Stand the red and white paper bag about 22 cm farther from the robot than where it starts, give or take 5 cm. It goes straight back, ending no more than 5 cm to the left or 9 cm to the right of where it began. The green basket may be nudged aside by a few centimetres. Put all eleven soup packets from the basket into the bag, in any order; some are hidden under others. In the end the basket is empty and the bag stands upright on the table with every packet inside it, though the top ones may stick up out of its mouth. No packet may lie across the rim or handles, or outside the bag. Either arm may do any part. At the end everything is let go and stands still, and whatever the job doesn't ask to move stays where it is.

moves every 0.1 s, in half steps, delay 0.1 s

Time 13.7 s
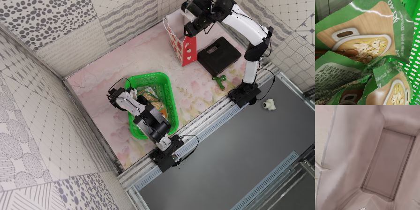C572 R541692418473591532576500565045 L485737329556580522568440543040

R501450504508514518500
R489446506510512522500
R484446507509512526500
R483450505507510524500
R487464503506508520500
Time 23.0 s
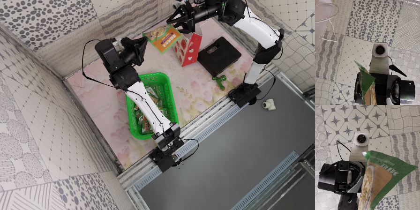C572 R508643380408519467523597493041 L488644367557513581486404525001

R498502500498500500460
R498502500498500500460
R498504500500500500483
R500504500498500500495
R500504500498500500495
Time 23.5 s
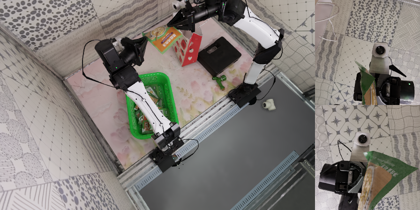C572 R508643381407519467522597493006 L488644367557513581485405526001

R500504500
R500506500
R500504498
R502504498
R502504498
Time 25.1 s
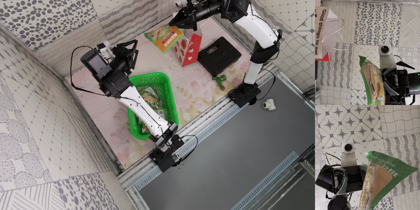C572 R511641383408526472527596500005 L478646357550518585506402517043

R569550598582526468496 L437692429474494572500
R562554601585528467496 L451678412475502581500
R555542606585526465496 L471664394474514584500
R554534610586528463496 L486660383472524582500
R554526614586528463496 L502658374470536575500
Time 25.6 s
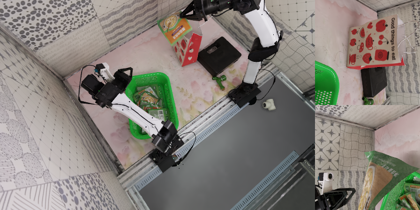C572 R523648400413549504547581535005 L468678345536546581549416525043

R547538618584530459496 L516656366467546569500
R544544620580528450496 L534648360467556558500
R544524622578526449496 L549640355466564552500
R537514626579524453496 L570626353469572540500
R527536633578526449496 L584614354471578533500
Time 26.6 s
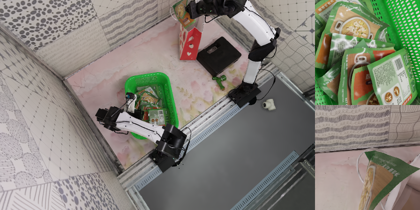C572 R534667432451563560582512555005 L475716313536580548593467484043

R504466521513502507496 L529506469484490480500
R507472516509502506496 L528504475488490481500
R505476507507500506496 L522502482489492485500
R502480500503500505496 L516500491492494488500
R503484497 L509498496495496493500
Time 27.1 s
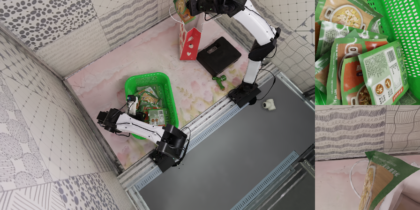C572 R534664436451559564583510555005 L478717309539580544592462488043

R503490497
hold
R500504498
R500504498
R500506498
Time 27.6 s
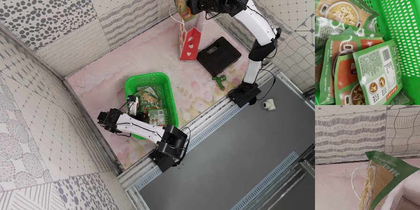C572 R535662436449557565583511555005 L479716309541580543591459490043

R500508498
R500510498
R500510498
R498508498
R498506500
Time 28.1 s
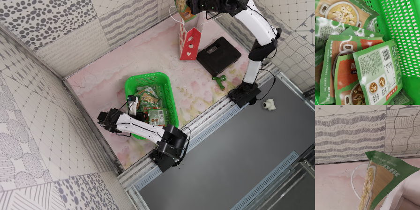C572 R535662435450557564583511555005 L479716309541580543591459490043

R498506500
R498504500
R496504499
R498504500
R522502513500514500496 L502518500490500490500
R546500524502530500496 L506536499478500479500
R569498533502542498496 L511552498465500470500
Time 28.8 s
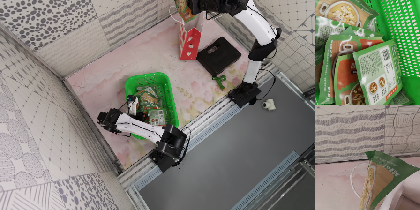C572 R536663436451558565584511553005 L479717309543580542590457491043

R586490539504552499496 L515558495460500467500
R594484540506556501496 L518556494458500469500
R598480539508556502496 L519556490458500469500
R585502532498548502496 L522558490458500469500
R572524526487540501496 L527558489460500469500
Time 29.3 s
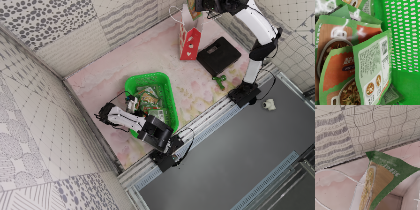C572 R548665442472559576596509528005 L481728310560576524578437503043

R548552516475526501496 L532548493470500479500
R527576510467516501496 L536538495480500488500
R507596508461506500496 L535528499491500496500
R494616507455500499496 L533526501
R485622511456498497496 L530526504
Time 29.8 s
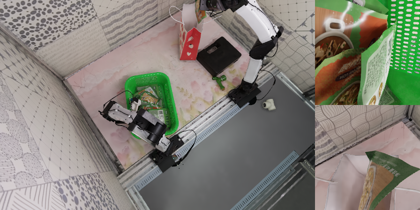C572 R557673445482569570598514512005 L486736310570570513569429513043

R479624514455498499496 L529524506
R468620518460496498496 L521514508
R464616517464496498496 L510504508
R464600517467496499496 L505496507
R466588515469496500496 L505494505
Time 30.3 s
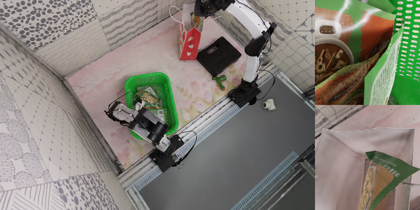C572 R554692449482583553598516508005 L490741310570571512570430514043

R470576516471496502496 L507494504
R472566515471498502496 L507494504
R485546505478498499496 L508494502
R490530498484498499496 L506496499
R500522492488498498496 L504498499
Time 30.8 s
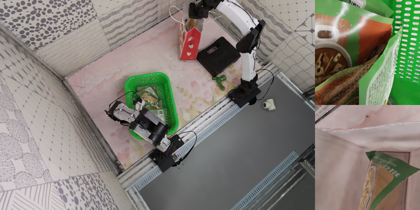C572 R549703452481589540598519506005 L490740311569571513570430513043

R500516492493498496496
R499516496495498497496
R501516496495498497496
R500514498495498497496
R500514498
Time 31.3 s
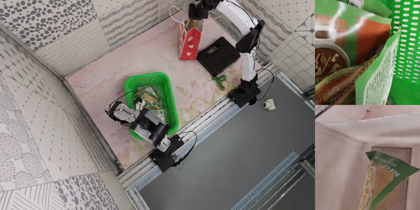C572 R549704451480590538598519506005 L491740311569571513570430513043

R500512500
R502506500
hold
hold
R500498500500500500526 L500500498498502500460
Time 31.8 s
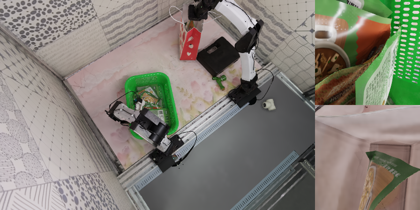C572 R549706451481591536598518506005 L491740311569571513570430513043

R500498500500500500526 L498502498498502500460
R503468495505500505519 L497502497498500500478
R505440487510500508500 L477524493499508512493
R511416470514500509500 L477522495501510515495
R514396452518498510500 L481512494502510511500
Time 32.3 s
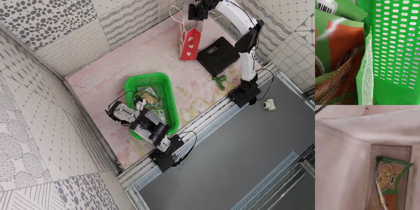C572 R549704451480591537598519506030 L494737311574565516563424516005

R523400413520496500500 L481486494511510515500
R525412383522494492500 L478462495522510521496
R529434365522496482500 L471436494538510533496
R534454368520498476500 L466414495547506537496
R532474419514504481500 L477434495535506526497
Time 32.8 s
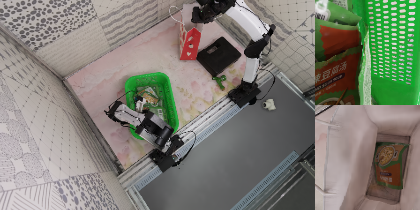C572 R550689432478587544597516515030 L492731311568570522571430506004

R532488466511510486500 L490460498522506511497
R531494498508512491500 L498486500510506500497
R527492506507510495500 L496494501506502499497
R522488503507508497500 L493494503
R520490502507506497500 L491496504
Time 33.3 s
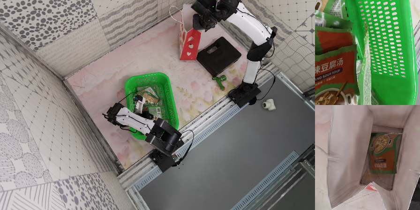C572 R551688424484587547598509516030 L491725310563573528576435496004

R516488501506504499500 L493496505
R512488501 L493498505
R506490499 L495498503
hold
hold
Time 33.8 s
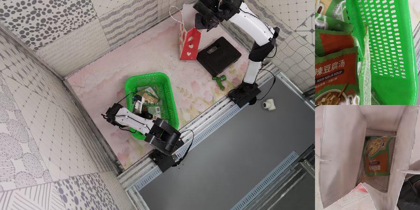C572 R554686424486585550599508514030 L490724310563572529576435495004

R496504499
R498504500
R498504500
hold
hold
hold
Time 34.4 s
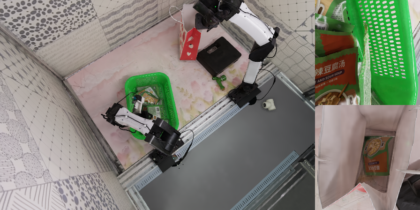C572 R554687424486585550599508514030 L490724310563572529576435495004

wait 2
R474510507502498498494
R450518512505498497494
R430526520509498496500
R418536521509496494500
R424540523510498492500
R431534524509498494500
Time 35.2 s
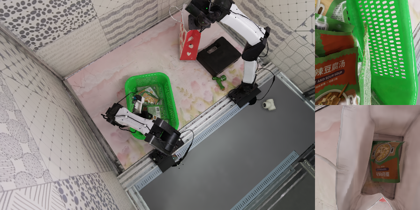C572 R545690427487584552599506515025 L490724310563572529576435495004

R454530525508500493500
R473534523504500493500
R485536521502498492500
R489536524502498492500
R488542526501498494500
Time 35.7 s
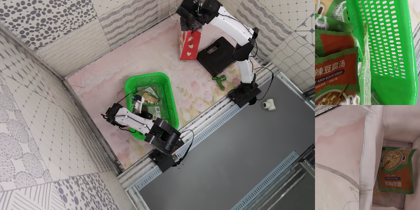C572 R539695430489583554599503516025 L490724310563572529576435495004

R489538530
R489528524
R490508516
R495500505
R495502503
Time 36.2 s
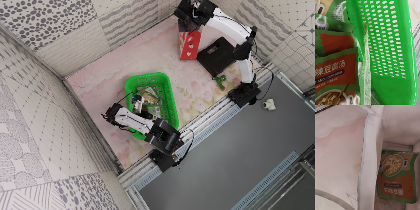C572 R538701434491583554599501515025 L490724310563572529576435495004

R496500501
hold
hold
hold
hold
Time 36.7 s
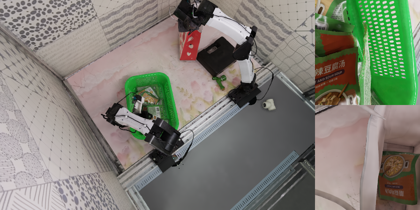C572 R537701434490583555599501516025 L490724310563572529576435496004

hold
hold
R500500500498500500476
R500502500498500500476
R500502500500500500492
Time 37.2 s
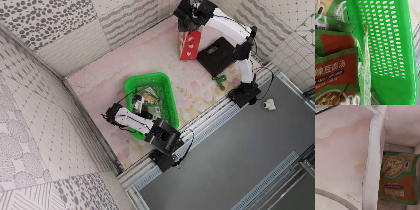C572 R537701434490583555599500517006 L490724310563572529576435496004

R494504499
R494504499
R494504499
R496504499
R496504499
R496504499
R496504499
R496504501
R496504501
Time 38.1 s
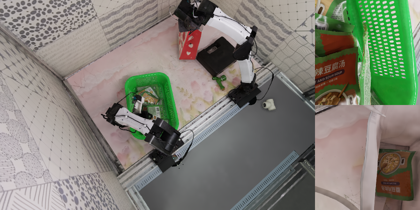C572 R538701435491583555599499517002 L490724310563572529576435496004

R496504501
R496504501
R496504501
R496504501
R496504501
R493494496498498500499
R491484494
R478482479498486498499
R473486464500476492499
R472496449499466484499
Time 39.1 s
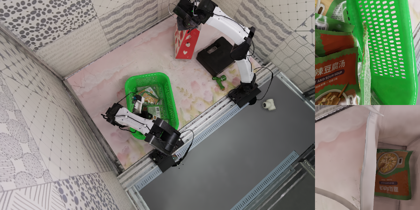C572 R535699435487582555598504517002 L490724310563572529576435496004

R465496442502458480499
R463500441504454480499
R467500444504454480499
R471506453505458485499
R474506460504462489499
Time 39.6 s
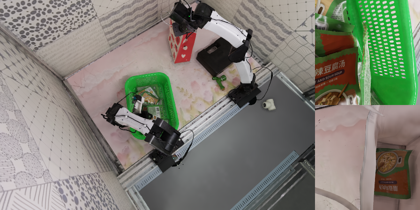C572 R528699426481584551593499537002 L490724310563572529576435496004

R483510472504472491499
R486508481503480497499
R489506485500486498499
R493502484500488498499
R493502486498490498499
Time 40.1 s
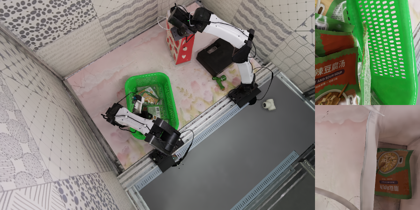C572 R526701424478583551589495546002 L490724310563572529576435496004

R492502488498490498499
R492502488498492498499
R492502488498492498499
R494502489498492498499
R494502489498492498499
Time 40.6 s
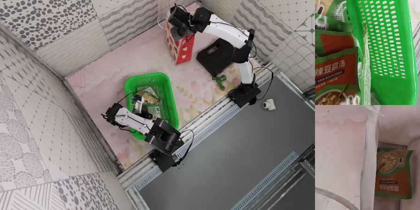C572 R526701424478583551588495547002 L490724310563572529576435496004

R496502491498494498499
R498502491
R499502494
R499502494
R501502496
